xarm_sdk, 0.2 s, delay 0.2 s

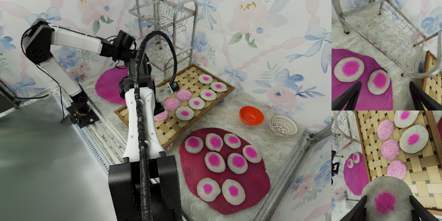R 221 -35 195, 47 31 -83, -21 -87 -44, 69. L 398 307 133, 74 15 -66, 49 -78 38, 91. Camera -20 -375 672, 41 46 -79, 74 -67 0
right.set_servo_cartesian([220.6, -34.7, 195.0, -151.7, -20.4, -24.0])
right.set_gripper_position(637)
left.set_servo_cartesian([398.4, 307.0, 132.8, 150.3, -40.6, 52.5])
left.set_gripper_position(839)

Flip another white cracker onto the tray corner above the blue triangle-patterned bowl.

right.set_servo_cartesian([217.5, -83.1, 146.8, -162.8, -42.8, -17.7])
right.set_gripper_position(496)
left.set_servo_cartesian([387.6, 382.9, 86.2, 175.3, -33.9, 43.9])
left.set_gripper_position(850)
